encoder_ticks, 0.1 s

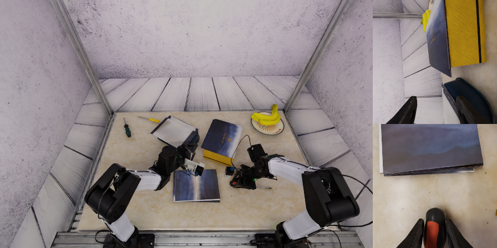R joints 13 90 44 -35 -30 -70, 245 -161 28, 2 51 -86, 100 -7 -1, 30. L joints -31 96 36 44 12 93, 364 35 134, 68 -68 -26, -19 18 -96, 49. Camera -130 58 880, 66 1 -75, 0 -100 -2
2201,3077,2552,1647,1710,1251,30,1690,3142,2457,2548,2189,3101,49

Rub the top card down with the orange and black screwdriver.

2201,3077,2552,1647,1710,1251,43,1690,3154,2451,2606,2190,3095,50
